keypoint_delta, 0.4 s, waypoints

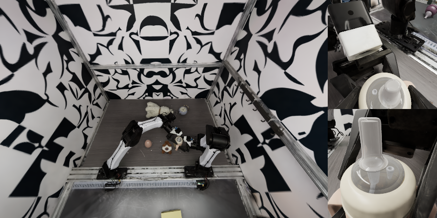R 118 839 340, -96 12 24, 24 -1 97, 67. L 114 794 340, 66 43 -62, -68 -1 -73, 59. Camera 893, 0 77 64, 100 0 0

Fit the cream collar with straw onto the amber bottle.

R498500497503498509497502488 L499501499506499507494501494
